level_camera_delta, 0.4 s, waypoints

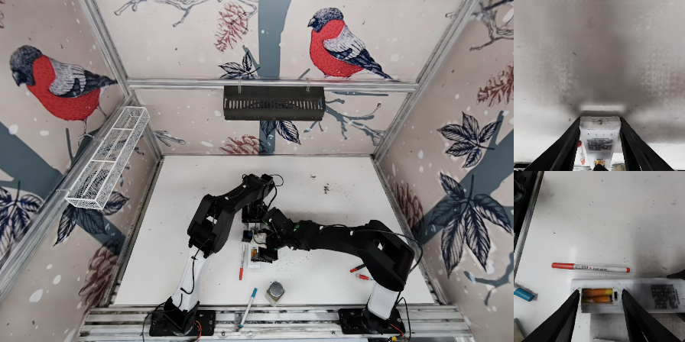R 7 843 317, -64 77 -3, 1 4 100, 55. L 4 870 440, -2 99 -13, 100 2 0, 49. Camera 884, 1 76 64, 100 -2 0

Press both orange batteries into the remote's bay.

R500511500499500498501 L509507507504500496457
